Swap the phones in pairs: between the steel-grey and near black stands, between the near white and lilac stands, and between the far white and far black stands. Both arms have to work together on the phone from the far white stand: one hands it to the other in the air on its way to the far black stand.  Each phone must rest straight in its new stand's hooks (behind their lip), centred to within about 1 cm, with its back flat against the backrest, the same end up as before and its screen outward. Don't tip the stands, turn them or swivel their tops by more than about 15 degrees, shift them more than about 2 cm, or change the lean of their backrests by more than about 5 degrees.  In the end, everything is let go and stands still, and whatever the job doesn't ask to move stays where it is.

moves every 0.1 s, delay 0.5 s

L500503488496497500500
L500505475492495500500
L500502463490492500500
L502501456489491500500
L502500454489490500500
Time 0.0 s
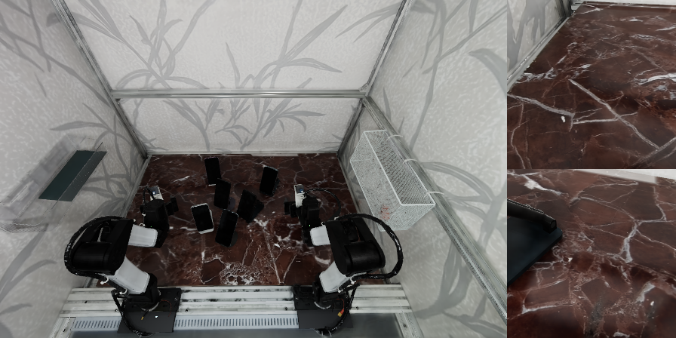C550 R548704378492540591598488514095 L393704374461535585592512537095

L502501453488489500500
L502501452488489501500
L502502453488489502500
L503501455489489502500
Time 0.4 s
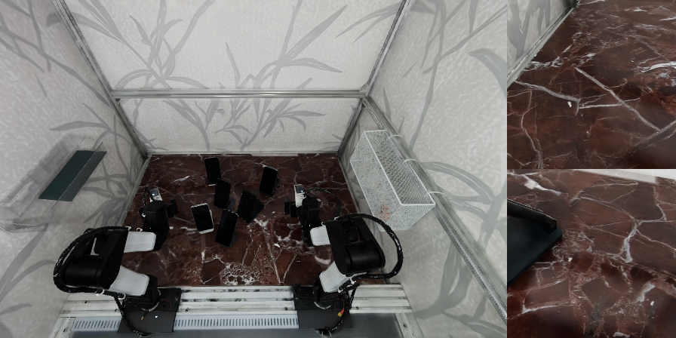C550 R548704378492540591598488514095 L394703369459538583591513539095

L503499457490489502500
L505495461492489502500
L504494462494489503500
L506494463495490503500
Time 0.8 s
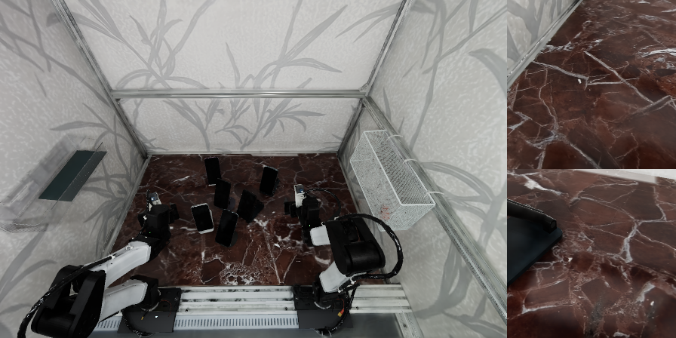C550 R548704378492540591598488514095 L398698359456542580590512542095

L506493464496490503500
L507491467497491502500
L508491470498492502500
L513493472499494501500
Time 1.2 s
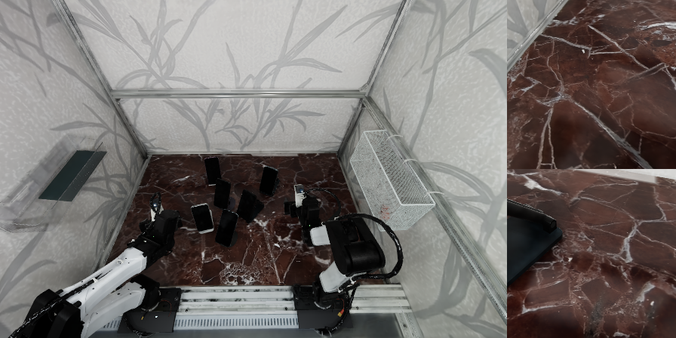C550 R548704378492540591598488514095 L405695348455548575588514545095

L519495474500497501500
L539496480503503497500
L556496487506508493500
L560497496507511493500
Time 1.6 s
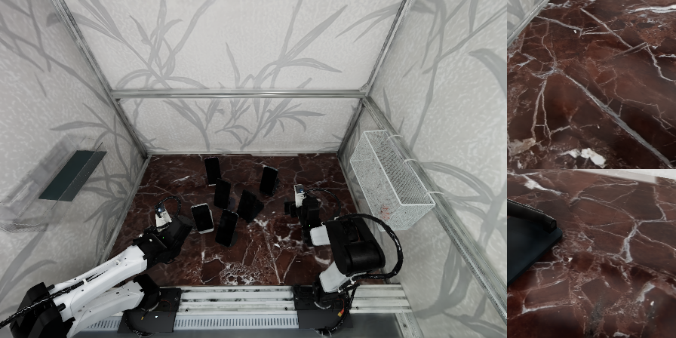C550 R548704378492540591598488514095 L414692340456552573588511545095

L556497503507512494500
L538499505506509498500
L526500504505507501500
L512498503504504504500
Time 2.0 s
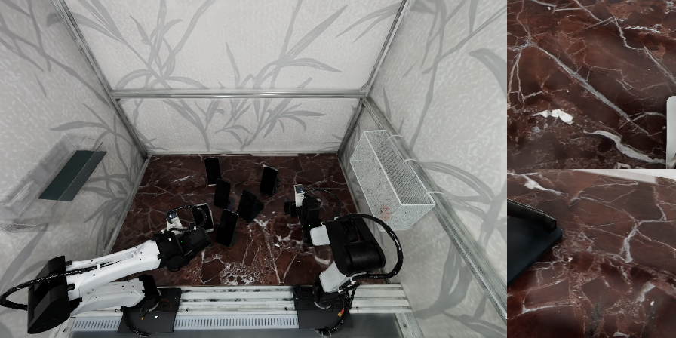C550 R548704378492540591598488514095 L429693334464556574592507539095

L503497502503502505500
L497495502503501506500
L496495502503500506500
L495495502503500507500
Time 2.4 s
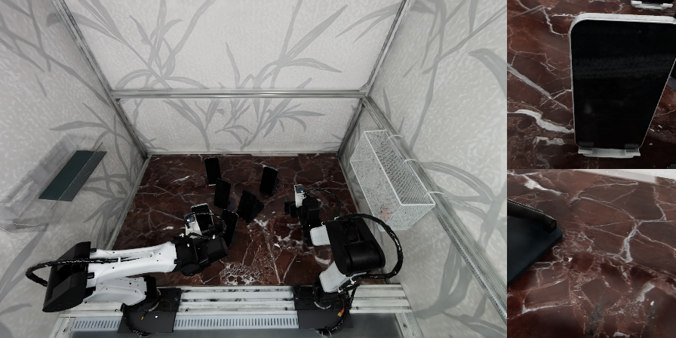C550 R548704378492540591598488514095 L447694333479556580596497528095

L495495501503500507500
L494496501502500506500
L494497500501500505500
L495498500501500504500
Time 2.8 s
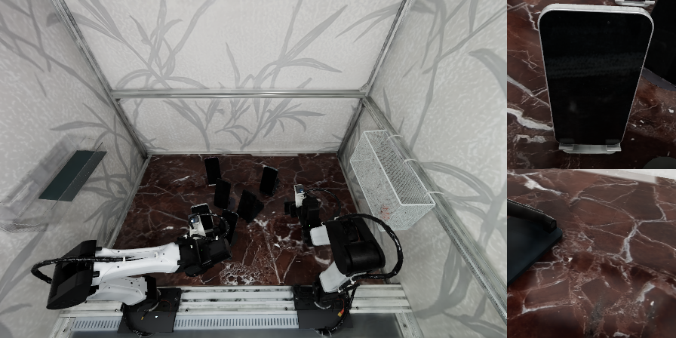C550 R548704378492540591598488514095 L450694333482555581597495525095

L497499500
hold
hold
hold
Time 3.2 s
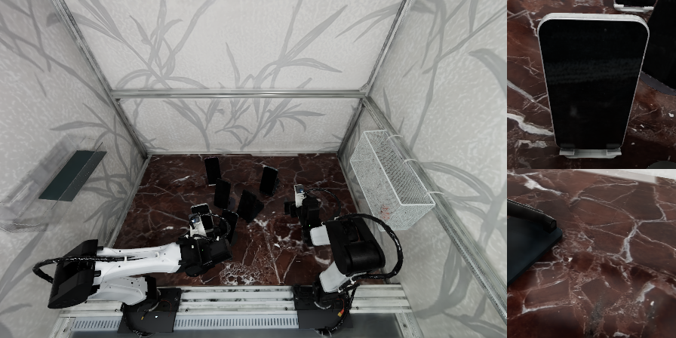C550 R548704378492540591598488514095 L450693334480553582597497525095

hold
L501498504495502499500
L501495507491504498500
L503494516486506496500
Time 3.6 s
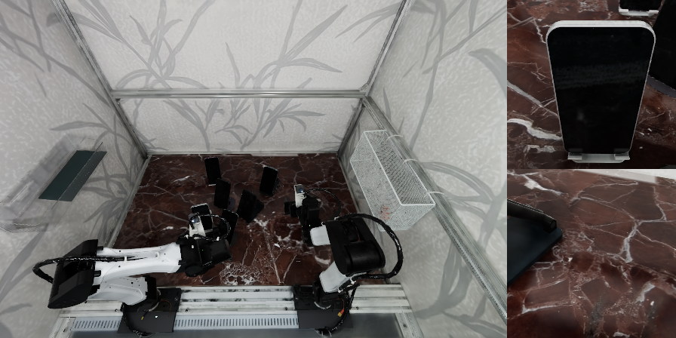C550 R548704378492540591598488514095 L448693334479552583597500525095

L506495524482507492500
L509502534482507491500
L512509540484507491500
L511512537489506492500
L510513532493506494500
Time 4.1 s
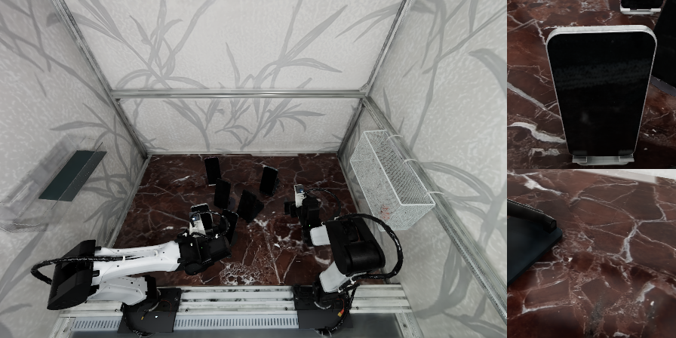C550 R548704378492540591598488514095 L447692336478554581597503524095

L510509524497505494500
L509504521499504493500
L509501518500503493500
L508500516501503493500
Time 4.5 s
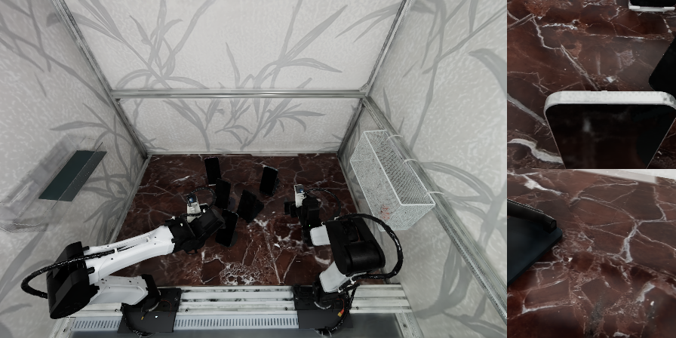C550 R548704378492540591598488514095 L445690345479565573596502526095

L508499512501502493500
L507500509501501494500
L507500507500501494500
L508499506500501494500
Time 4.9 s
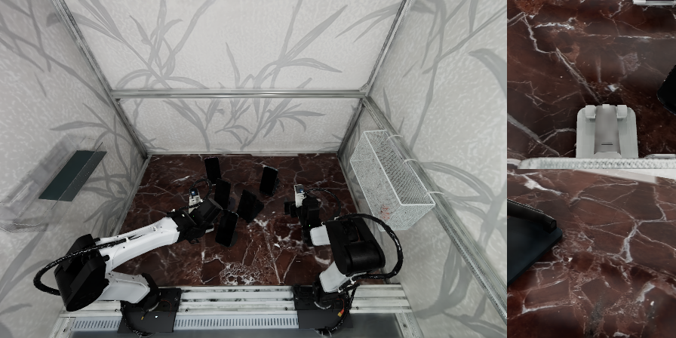C550 R548704378492540591598488514095 L443695353478570568597505525095

L508498506501501493500
L509498505501502493500
L509498504501502493500
L509498504501501493500
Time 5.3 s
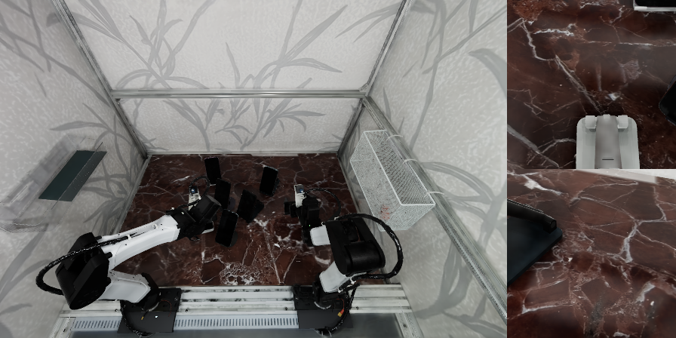C550 R548704378492540591598488514095 L442696356478570568597506525095

L507499503501501494500
L505498503501501496500
L503498502
hold
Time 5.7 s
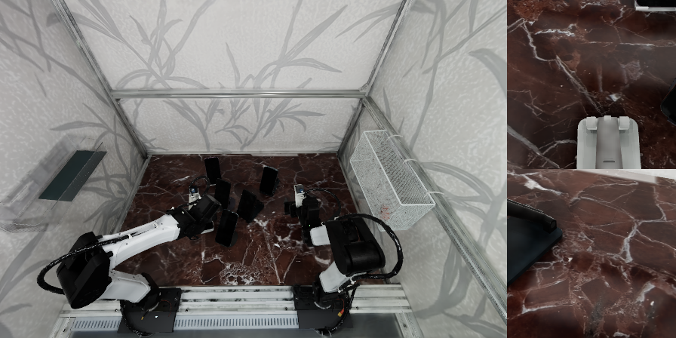C550 R548704378492540591598488514095 L442696356479570568597505525095

hold
hold
hold
L499499499500500500461
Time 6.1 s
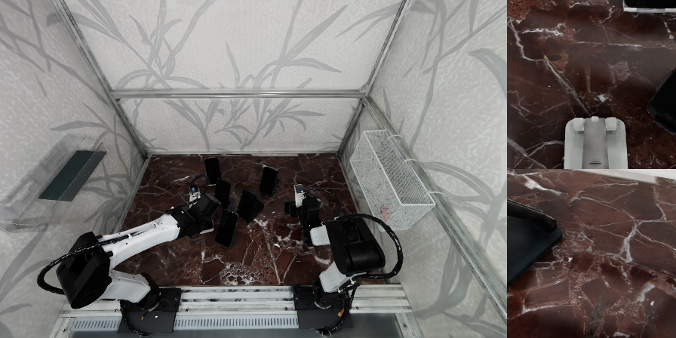C550 R548704378492540591598488514095 L444696357482571569597501524095

L499499499500500500461
L499499499500500500478
L499500500500500500486
L499499500500500500486
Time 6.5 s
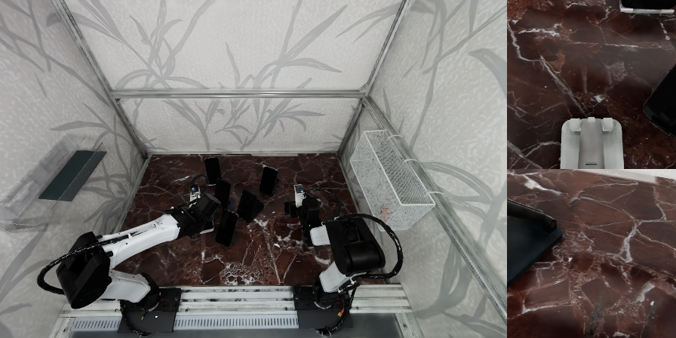C550 R548704378492540591598488514095 L444696357483571569597500524095

L499500500500499500486
L499491502502499500490
L498482505504499500490
L497474505505498501490
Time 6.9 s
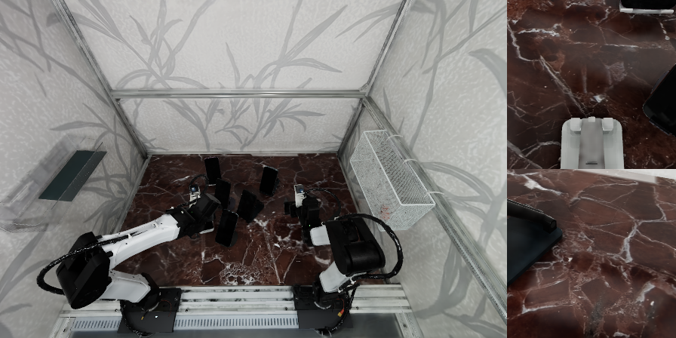C550 R548704378492540591598488514095 L444696357483571569597500524071

L496468506505498502490
L496463505506498503490
L495462503505498504490
R498499497496503500500 L495463501504499504490
R497498493492506501500 L497464499503500504490
R491487490491508501500 L498463500502502504490
R486477489492509502500 L498460501501504505490
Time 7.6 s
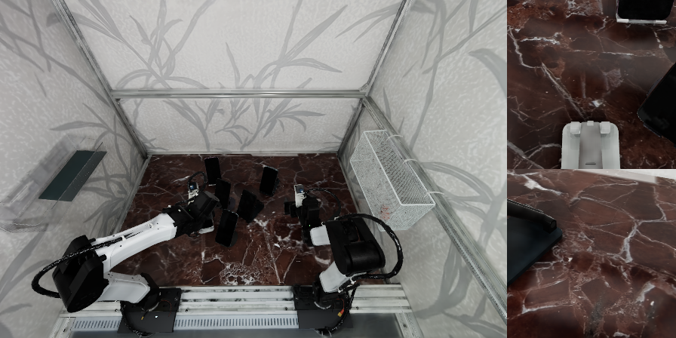C550 R548704378492540591598488514095 L444690357484570570597498523071

R480471487492511502500 L499459506500507504490
R479470485491512502500 L500459509499510503490
R475469483490514502500 L499464516498514502490
R474467482489515502500 L500468520498517502490
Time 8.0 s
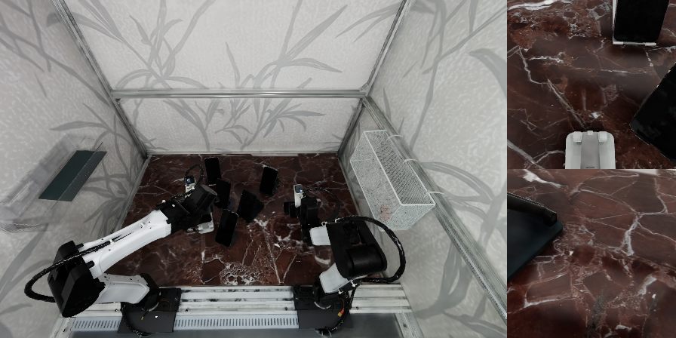C550 R547704377493543590598489513095 L444680358484568572597498523071

R465468480490516502500 L500473527497521502490
R459469477491517502500 L501476531496524501490
R450483475491517501500 L500483537495526501490
R446498476490517499500 L501490540493528502490
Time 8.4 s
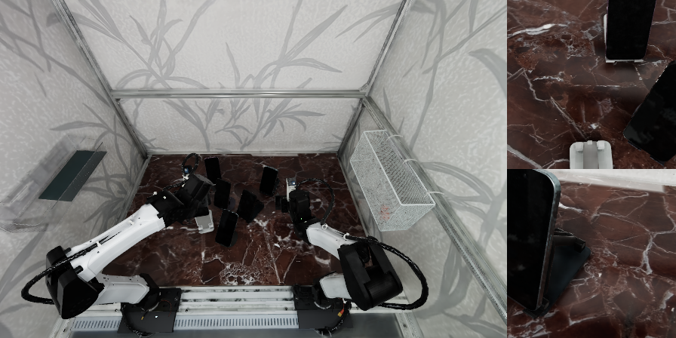C550 R536690375495545589599492509095 L444668360487567573599500517071

R445513476490516497500 L502495540493528502490
R445517476491516496500 L502496540493528501490
R448516478493515495500 L501496537494526500490
R449515480495513495500 L500496536495525499490
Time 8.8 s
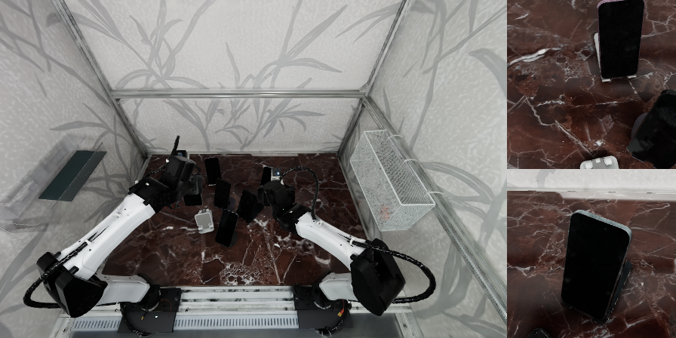C550 R516674371497549587600500503095 L439658368497569572600501503071

R460514483496511495500 L501497531496521499490
R468514485497510495500 L502499527496518498490
R480511488497508494500 L504500521497515498490
R486509491498507494500 L504500517497512498490
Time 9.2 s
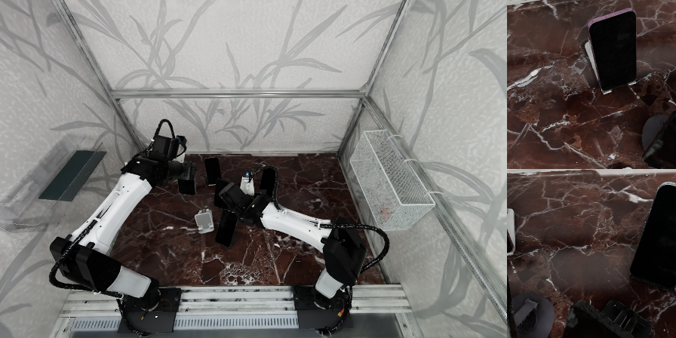C550 R489675365502557582600502497095 L434656381510575565599502483071

R492507494499505494500 L504500515499508498490
R494506496501504494500 L503499516501506498490
R500506497501503493500 L504500512501504498490
R505506497501502493500 L504500510501503498490
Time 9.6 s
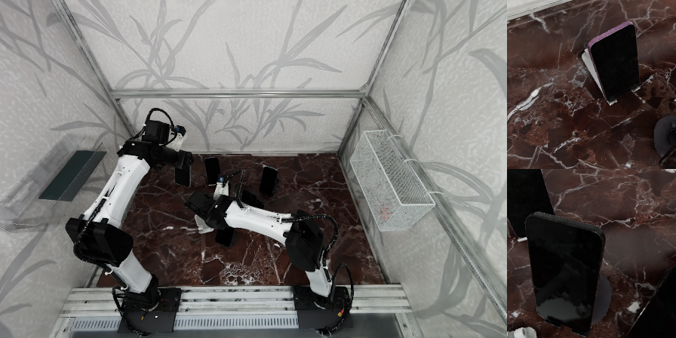C550 R469678360505562579599504491095 L430655391519578559595501468071

R509505498501502493500 L506499508501503498490
R510504499502502493500 L506499508501503497490
R510504499502502493500 L506499509502502497490
R510504499502502493500 L506500509501502497490
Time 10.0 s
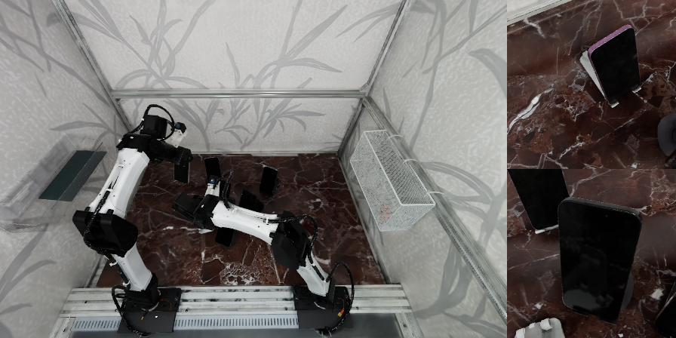C550 R462679359506563577599505488095 L429655394522580556593501462071

R508504499501502494500 L505500508501502498490
R506505499501501495500 L504498507
R503504499500501496500 L502497503
R501502500 L501496502
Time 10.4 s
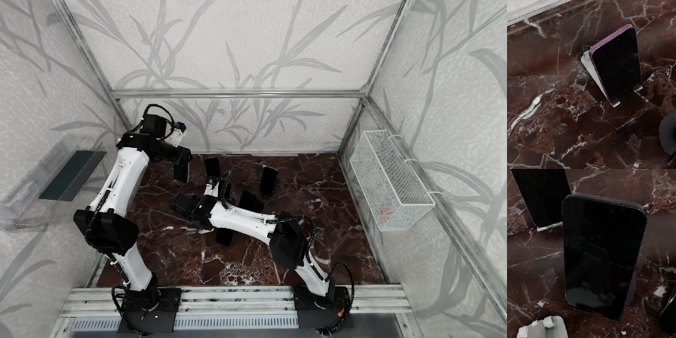C550 R461679359507563577599505487095 L429655394522580556592501462071

L500497502
R499498501 L500497502
R498495501 L500498501
R498496501
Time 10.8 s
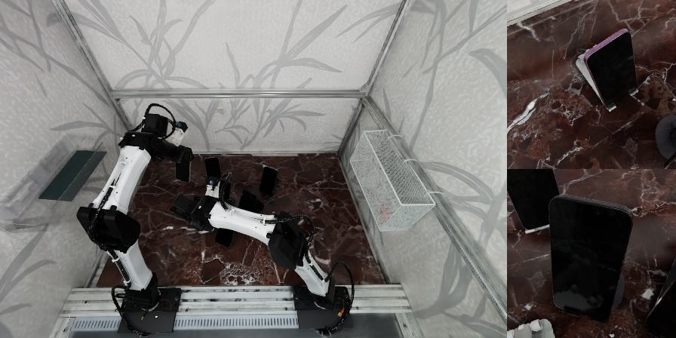C550 R463679359510562578599501486095 L430656396524580555592499460071

R499497501
hold
hold
R506494515505505499500
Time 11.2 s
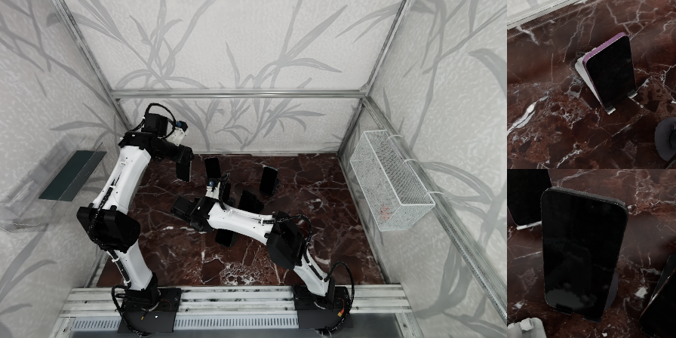C550 R464681358513562577599497486095 L430655396525579556592499460071

R511490529510511497500
R513497545514517496500
R516509556515521495500
R515518545510517494500
R511518529505512494500
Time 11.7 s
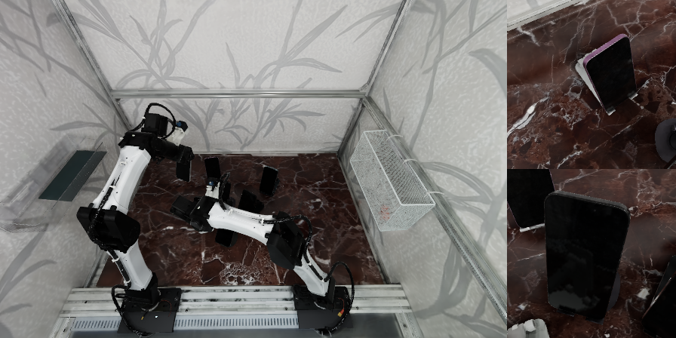C550 R464680358512562577599498485095 L430655397525579556592499460071

R506511514502507495500
R501504508501504497500
R501505507500503497500
R503509508499503496500
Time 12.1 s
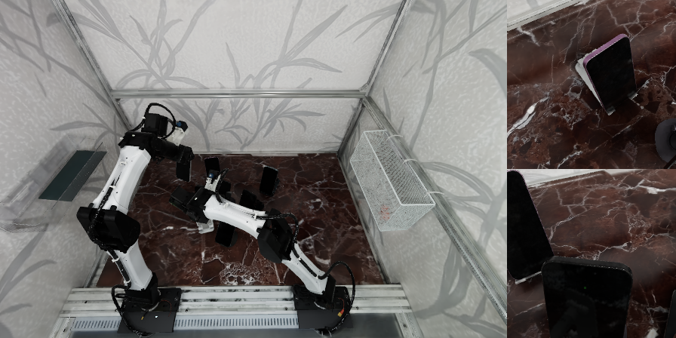C550 R464678369522553582596502473095 L430655397525579556592499460071

R502513512499502497500
R503515514500501498500
R507514517
R508512519
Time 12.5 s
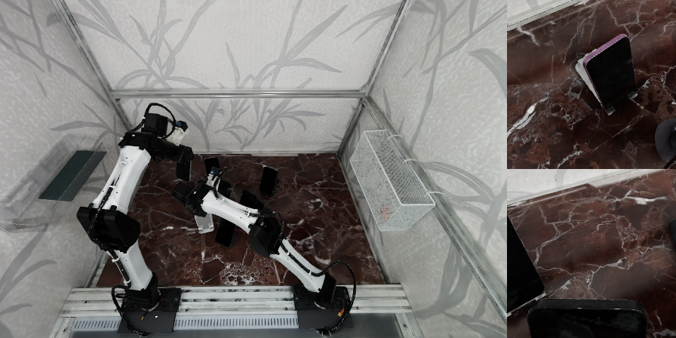C550 R465683378532548582593501463095 L430655397525579556592499460071

R507505516
R506501513500500500500
R506498508
R506493506500500500500
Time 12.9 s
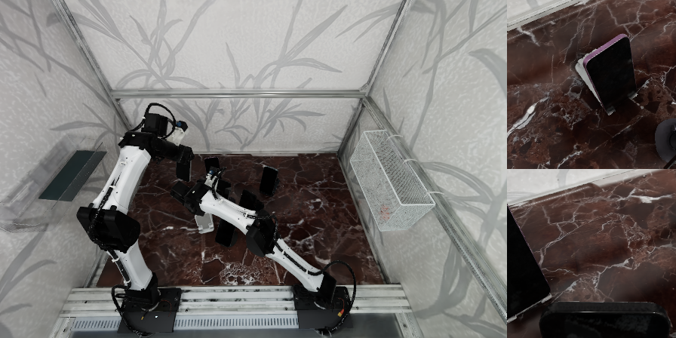C550 R463686381533548581592501462095 L430655397525579556592499460071

R505494503
R505490503
R504490502
R504490502
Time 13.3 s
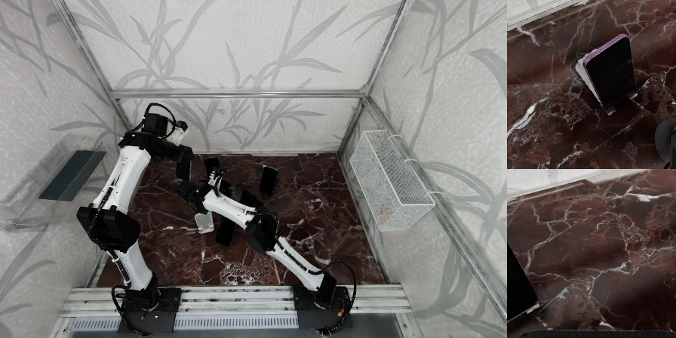C550 R465691385535548581592499461095 L430655397525579556592499460071

R504490502
R504490502
R504490502
R502490501
R501492500
R499495499
hold
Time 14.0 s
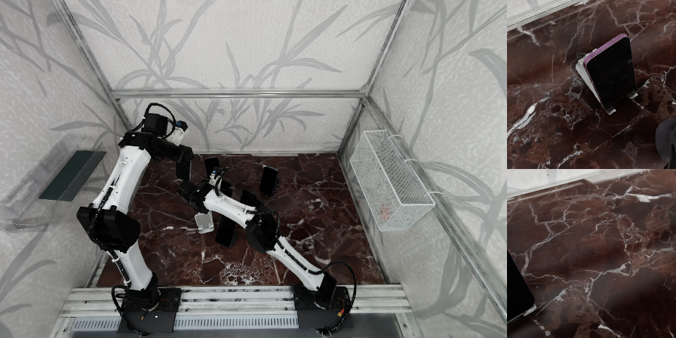C550 R466692386536548580592498461095 L430655397525579556592500460071

R499502499
R499503499
R499503499
R499503500
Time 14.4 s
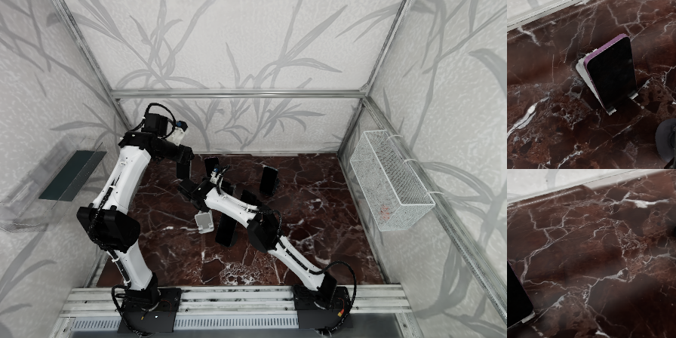C550 R467689387535547581592499460095 L430655397525579556592500460071

R499502500
R499502500
R499502500
R499502500
R499502500
R499502500
hold
R500502500
R500503500
R500504500
R500503500
R500503500499500500461
R500503500500500500461
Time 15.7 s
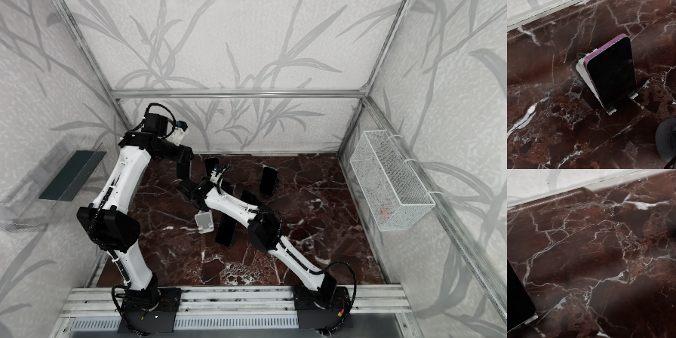C550 R467688387535547581592500460095 L430655397525579556592500460071

R500503499500500500479
R500503500500500499485
R500503500500500499485
R501503500500500499485
R502491501503501499490
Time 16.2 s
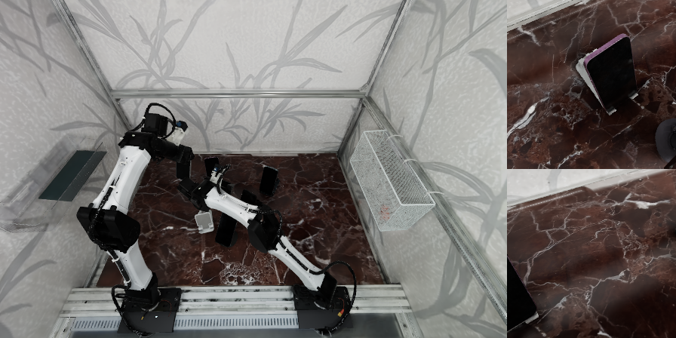C550 R467688387535548581592500461074 L430655397525579556592500460071

R503479502507502499490
R503471501510502498490
R504464501513503496490
R503456499516503495490
R501449497518503495490
R498441493520501496490 L500500494500498500490
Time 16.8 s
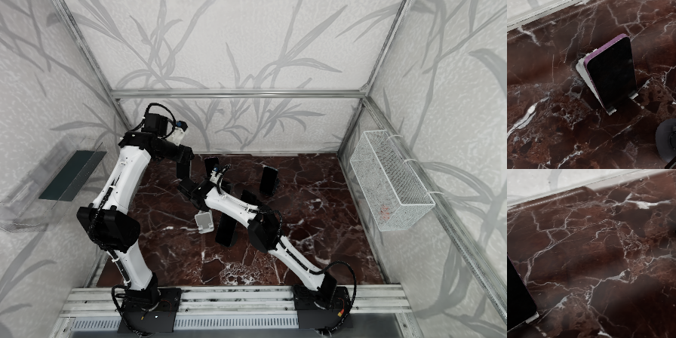C550 R467688387535547581592500461071 L430655397525579556592500460071

R497432490521500498490 L501501488499497500490
R501428487520498500490 L501501483498497500490
R504420487519497503490 L502501483498497500490
R507418486517495505490 L505503482498497500490
R508420486516493507490 L506506481498497500490
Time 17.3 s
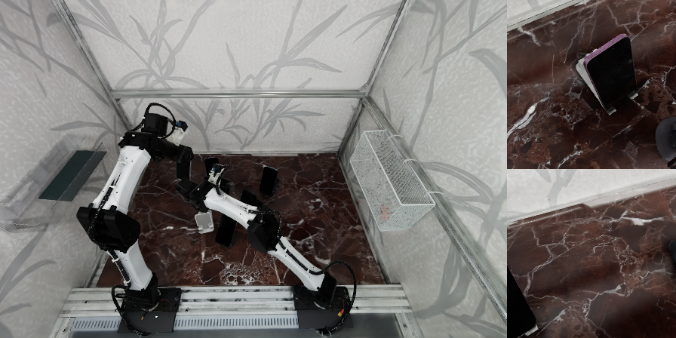C550 R467685387537541583592498460071 L430655397525579556592500460071

R512422481513489506490 L508509474498496500490
R514422476512486505490 L509509469499495500490
R515423465508480506490 L516514456499494500490
R515426456504475507490 L521518447500494500490
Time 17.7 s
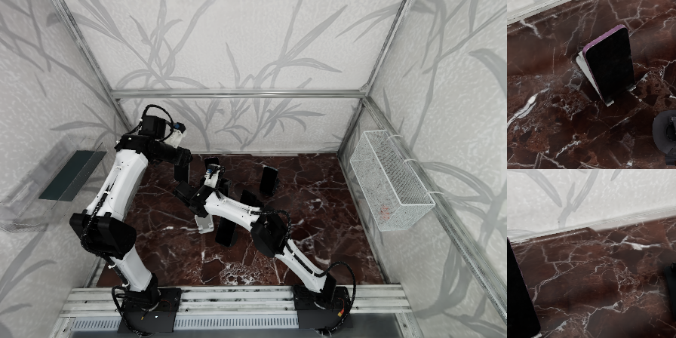C550 R466677382534532588594495465071 L430654392523579557592500462071

R515443446501471507490 L527527444502495499490
R513460441498470507490 L528534447503496498490
R509481448497473505490 L527540464504497498490
R504494457497476504490 L525542478505498497490
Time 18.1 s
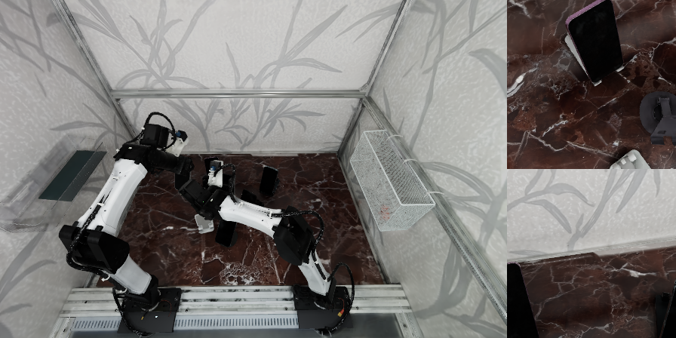C550 R471662376525525594597496476071 L432656383522580555593500463071

R503500469498483503490 L521539489503499498490
R503500477499488504490 L517536492501500500490
R499491487501493506490 L511520499
R498485493502496507490 L505510504
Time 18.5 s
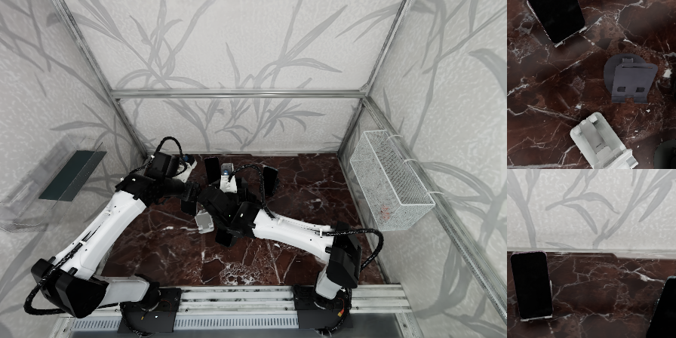C550 R480647360500527596600497501071 L442663361523580555593500462071

R496482497503497508490 L501503507502497500490
R496482498503498508490 L499504506
R496482498503498508490 L499506504
R496480498503499508490 L499507503
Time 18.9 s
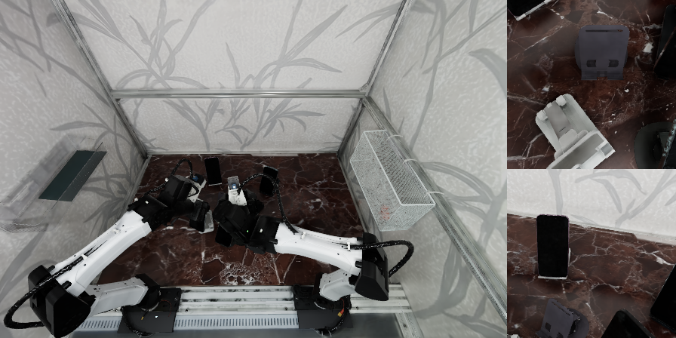C550 R484651347482534593598494521071 L450677350526580554591499459071

R496481499503499508490 L499507502
R497485500502499506490 L499507502
R498489501502500505490 L500506501
R498493501 L501505501
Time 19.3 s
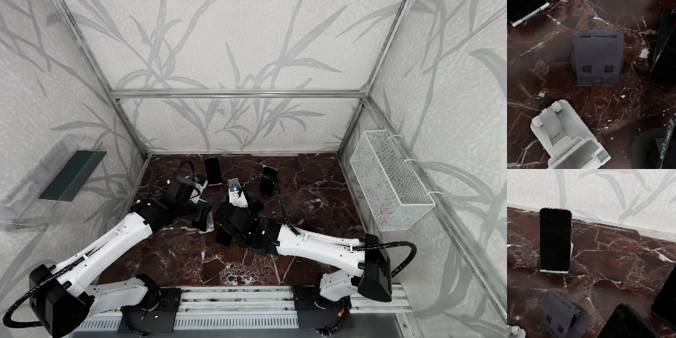C550 R484652346481534592597493523071 L451677351526578557591499459071

R499495501 L500503500
R500497500
R500498500
hold
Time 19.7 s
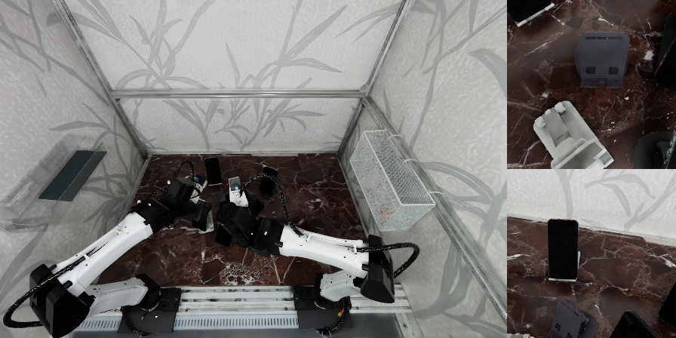C550 R484649346478532592597498524071 L450677351525578558592500461071

hold
hold
hold
hold
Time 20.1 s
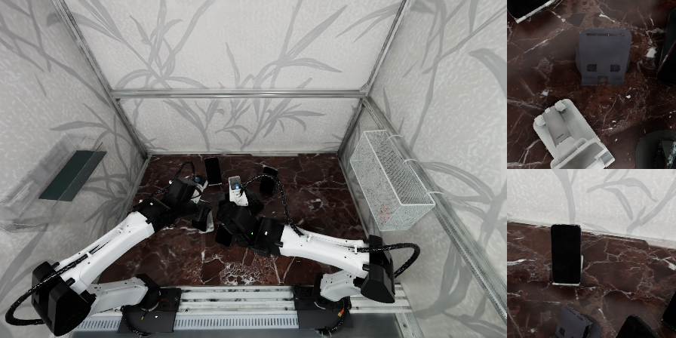C550 R483648346477530593597500524071 L450679351524579557592500461071

L499491499496501501490
L498483499493501502490
L502465514494502502490
L506451528497502500490
L515456554504502498490
L522467572509501498490
